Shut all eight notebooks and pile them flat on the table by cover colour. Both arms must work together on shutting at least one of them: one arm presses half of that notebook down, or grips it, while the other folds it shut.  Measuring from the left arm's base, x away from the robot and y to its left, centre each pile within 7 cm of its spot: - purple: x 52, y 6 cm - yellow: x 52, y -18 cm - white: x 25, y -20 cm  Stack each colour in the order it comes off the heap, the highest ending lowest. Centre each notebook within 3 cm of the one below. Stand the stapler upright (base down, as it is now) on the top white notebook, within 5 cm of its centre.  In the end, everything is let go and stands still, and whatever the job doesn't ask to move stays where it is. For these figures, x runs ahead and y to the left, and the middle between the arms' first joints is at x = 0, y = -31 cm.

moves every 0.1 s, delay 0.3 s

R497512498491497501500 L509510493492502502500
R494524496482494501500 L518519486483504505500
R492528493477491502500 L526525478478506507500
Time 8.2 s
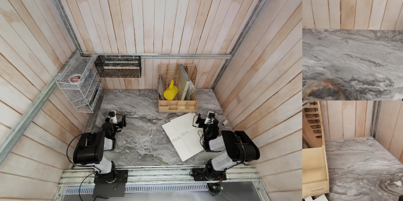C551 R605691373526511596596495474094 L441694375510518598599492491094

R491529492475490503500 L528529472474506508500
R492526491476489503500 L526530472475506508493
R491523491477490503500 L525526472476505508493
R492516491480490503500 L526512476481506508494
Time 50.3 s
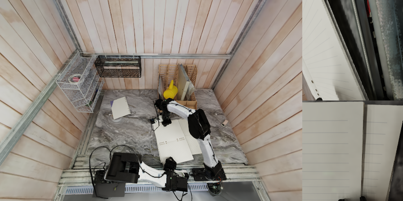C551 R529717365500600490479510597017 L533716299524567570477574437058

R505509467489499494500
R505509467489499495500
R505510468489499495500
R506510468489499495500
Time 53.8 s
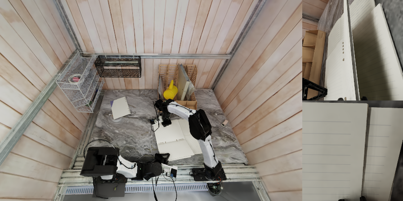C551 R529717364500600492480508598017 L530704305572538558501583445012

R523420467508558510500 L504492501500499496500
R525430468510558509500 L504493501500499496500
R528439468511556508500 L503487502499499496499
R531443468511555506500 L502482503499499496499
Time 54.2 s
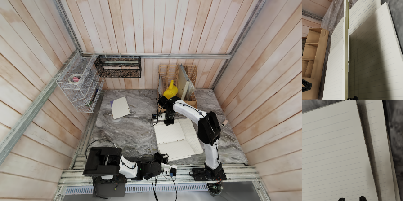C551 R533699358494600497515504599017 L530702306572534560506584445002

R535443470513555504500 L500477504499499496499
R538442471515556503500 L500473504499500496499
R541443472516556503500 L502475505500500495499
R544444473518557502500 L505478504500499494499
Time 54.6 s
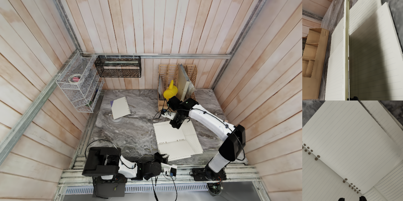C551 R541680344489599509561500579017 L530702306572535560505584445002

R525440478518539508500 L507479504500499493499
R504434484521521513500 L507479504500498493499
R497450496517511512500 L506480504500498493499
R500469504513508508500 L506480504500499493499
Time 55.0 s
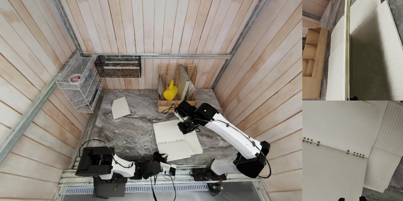C551 R550664330495597523590495542017 L529700306572537559503583445002

R505485511509508503500 L506481503500499492499
R504489513508507502500 L506482503501499492499
R503489514509506503500 L507482502501499492499
R501488514509505503500 L506483501501499493499
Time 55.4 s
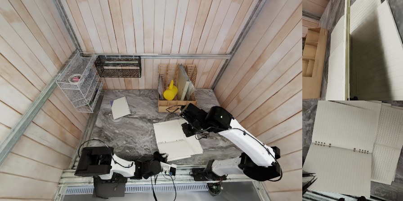C551 R549652324489594532594499534017 L529700306572538559502583444002

R500489512508503503500 L506484501501499493499
R498490510507502504500 L504488501501499494499
R498492507505501503500 L502494501500499497499
R499495504503501503500
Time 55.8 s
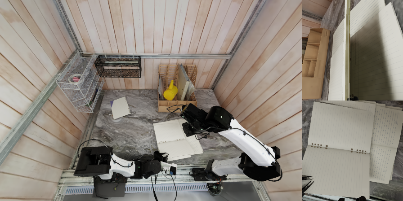C551 R550652325492593535595497531017 L530698306572536559504583444002

R500497501
hold
hold
hold
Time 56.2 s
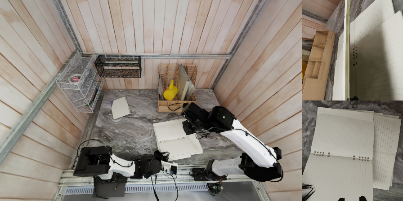C551 R550649327490591540596498529017 L531695307574532560508583445002

hold
L499502499
L499502499
L499502500
L499502501
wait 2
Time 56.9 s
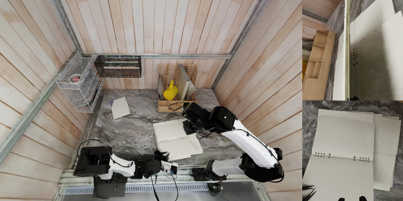C551 R550649327489591541596499529017 L531695307573532560509583445002

hold
hold
hold
hold
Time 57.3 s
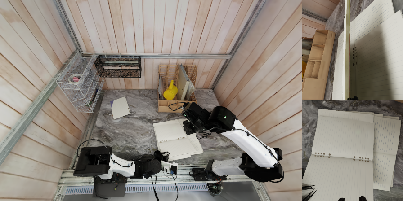C551 R550649327489591541596499529017 L531695307573533560508583445002

L491495502503497506499
L482489504505493513499
L471480511506488516499
L463477516507484518499
L457478523504480514499
L454480527501477510499
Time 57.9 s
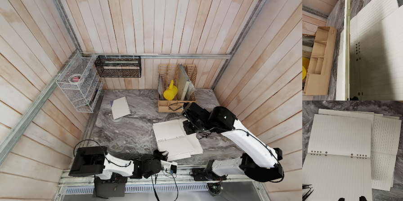C551 R550649327489591541596499529017 L528691308570534563507584447002

L448482536497473504499
L443482545495470499499
L443480555494467495499
L449477557495467492499
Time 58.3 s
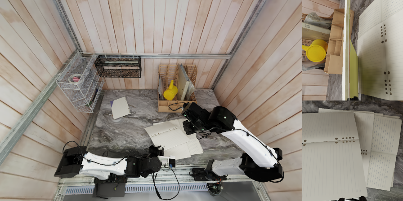C551 R550649327489591540596499529017 L519679313556535575513586450002

L464477562497468490499
L476478567498469489499
L490489572498468493499
L499498574497468496499
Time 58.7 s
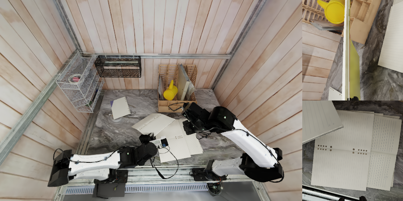C551 R550649327489591540596499529017 L503669331531535588537581455002

L504504571496470500499
L502507568495470502499
L501506562495473503499
L500507556495475503499
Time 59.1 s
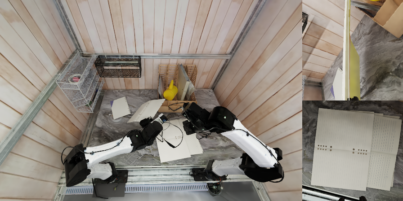C551 R550649327489591540596499529017 L500664356502536593557576469002

L504511551497478500499
L508515549498480496499
L515526542499485488499
L520533536500489481499
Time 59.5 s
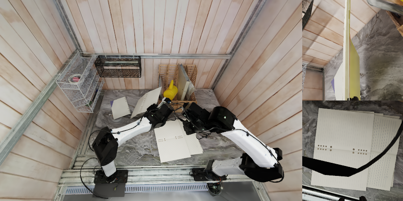C551 R550649327489591540596499529017 L505663378479540589566573483002

L525537525500495473499
L533536520501501466499
L531539514500504462499
L527544512500506460499
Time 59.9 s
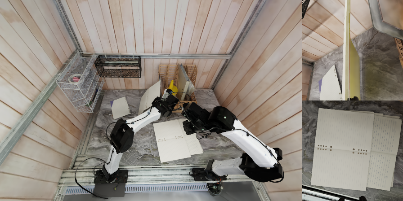C551 R550649327489591540596499529017 L512666393472542586579561495002

L513550506496507463499
L503543501494508465499
L491515499495508464499
L486490499497508462499
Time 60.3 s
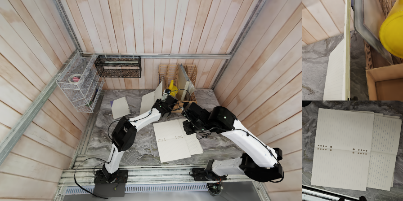C551 R550649327489591540596499529017 L518678396489548587595532494002

L485476501500508459499
L485474502502507458499
L485481502502508459499
L486487501502508460499
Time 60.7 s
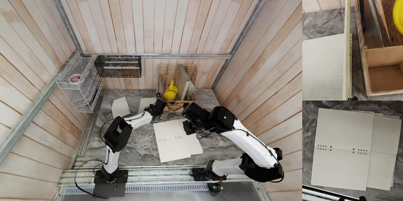C551 R550649327489591540596499529017 L511688395507557582600501490002

L486490500502509460499
L486489500504510460499
L483492500505509461499
L481495499506508463499
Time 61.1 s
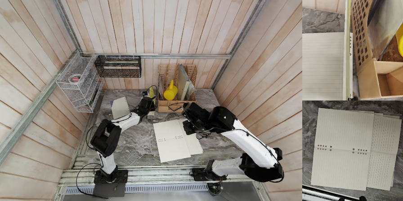C551 R550649327489591540596499529017 L501684396528550582593464491002

L476513497499501468514
L471531496491495473506
L474545491480487479530
L476559485470482484525
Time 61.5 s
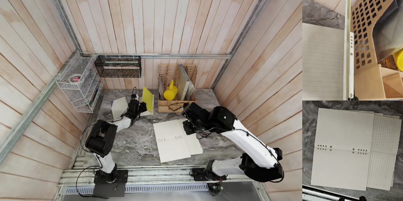C551 R550649327489591540596499529017 L489688397542539582575434493003

L485552486469483485525
L488546489471484485510
L491538493474485484514
L493531497477485483509
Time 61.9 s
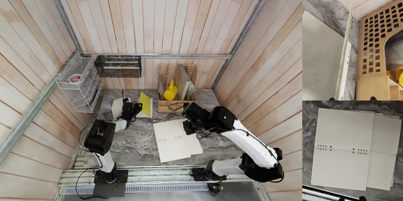C551 R550649327489591540596499529017 L480694397539540583558419512037

L491532500478486483507
L487536500478486483500
L484537500480490486500
L485536498482493488500
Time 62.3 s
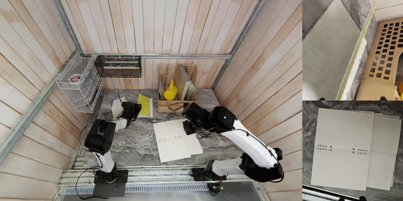C551 R550649327489591540596499529017 L478699396534551579540416536053

L483527495488500494500
L480519492493506498500
L470515491496504501500
L462513490497501502500
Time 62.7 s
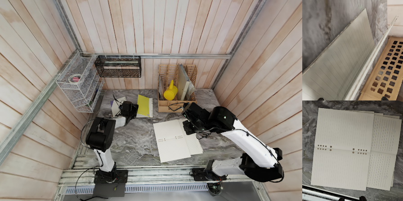C551 R550649327489591540596499529017 L472704398530557576523418552055

L475514488496501502500
L490512487496503501500
L503510488497505501500
L507511487496506501500
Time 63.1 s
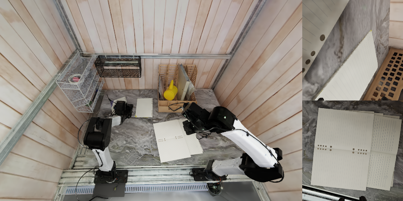C551 R550649327489591540596499529017 L460705399528558577520418554055

L506512487496505501500
L506512487496505500500
L505511489496504500500
L504507493497503500500
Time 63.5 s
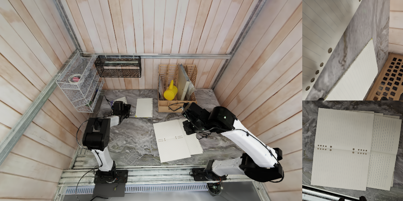C551 R550649327489591540596499529017 L458705399527558577520418554055

L503503497
L502501499
hold
hold
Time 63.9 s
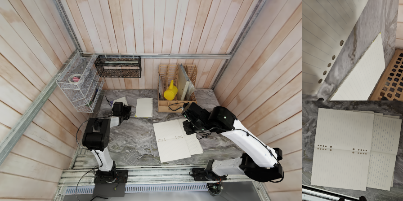C551 R550649327489591540596499529017 L459708396530560574522420556055

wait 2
R482514514499478498500 L503495489500519513500
R464528528498456496500 L507489477499537527500
R456541539498443494500 L510480471502549535500
R451545542499437494500 L511472470506553538500
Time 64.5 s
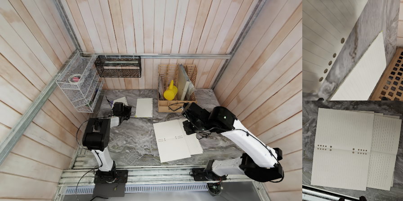C551 R550650327489591540595498530017 L459708395531561573524421556055

R458545540497440494500 L515478462507549537500
R465544538496446494500 L520488454506544536500
R472545536494450493500 L526495446505541535500
R475543535493453493500 L528498443504539534500
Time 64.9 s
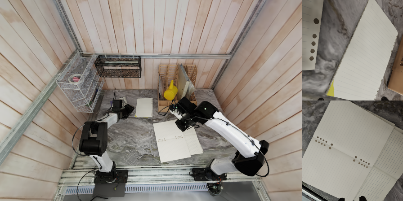C551 R542664338485596525573494568017 L463700389539569561567433533055

R477541533491454493500 L524502440503537535500
R480541530489455492500 L520504441502536536500
R482542528487456491500 L519503444503534536500
R486542524485458490500 L518500448504533536500
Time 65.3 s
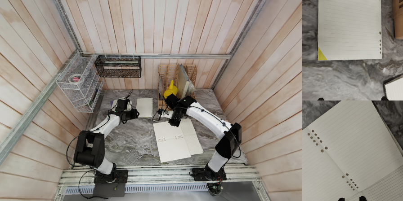C551 R535682350489599507535498594017 L475694373541577550590458492055

R483542529489465493500 L520495457509530536500
R481543533492471495500 L523490467515527534500
R489541526495483497500 L530488473523524531500
R498540517496494497500 L534487476529522528500
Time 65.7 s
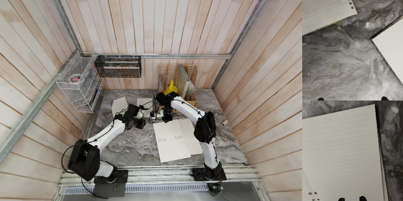C551 R527697363498600494497506600017 L486693354532586540588488454055

R507526503496498497500 L536495469531522527500
R505513502 L535505464531522527500
R502507500 L533514458529523528500
R501505499 L534517457529524529500
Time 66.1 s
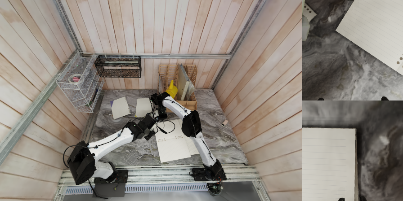C551 R523711372502599490482510598017 L501691339523585547564523427055

R502504498 L536521455528526530500
R502504498 L538522454528527530500
R502504498 L543521454525525524500
R502504498 L549519455522524517500
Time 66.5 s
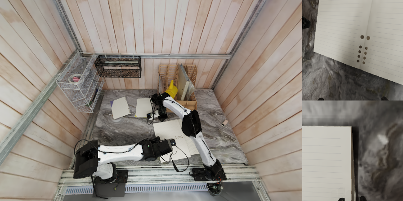C551 R523712373502599490482510598017 L515695320521577560525555421055

R501503498 L541523468515516508500
R501502498 L532530480508509502500
L513530499505502502500
L501528511504498504500
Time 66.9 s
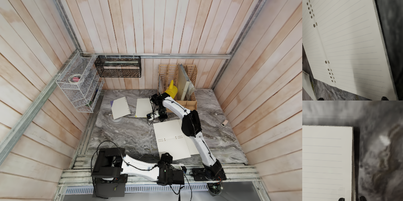C551 R523713372503599489480511597017 L529706300525570567483571432055

L496519512504497504500
L495513512504496504500
L495510510503497503500
L496508509503497502500
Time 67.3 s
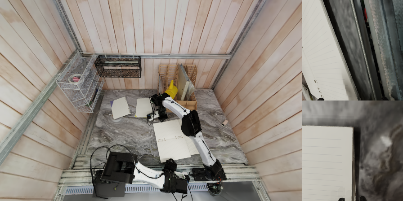C551 R523714372503599489480511597017 L534714296527569567476572435055

L496507509503497502500
L495507508503497503500
L496506507503497503500
L497504505503498502500
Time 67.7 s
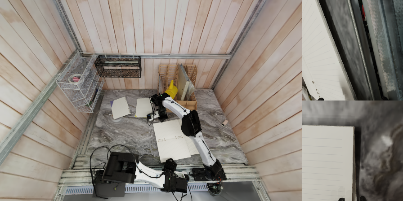C551 R523714372503599489480512597017 L534715296527569567476572435055

L498501503
hold
hold
R509507502
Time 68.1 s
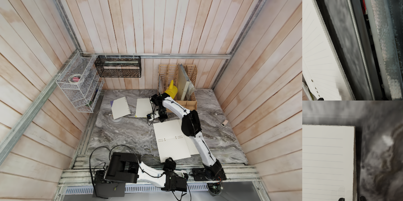C551 R523714372504599489480512597017 L533716298524568569476573437055

R518516504500502500500
R515517506
R505506511505500504500
R502509510505499502500
R500508510505499501500
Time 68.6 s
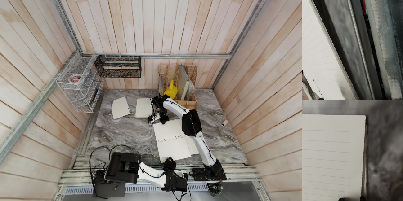C551 R527718370505599484482517597017 L533716298524568569476573437055

R501507506504499500500
R502507501504499499500
R502507497504499499500
R503506493503499499500
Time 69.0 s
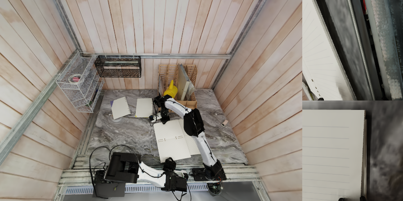C551 R528718370502599485483516597017 L533716298524568570476573437055

R504506490
R506506486499499497500
R506506483496499496500
R506505479493499495500
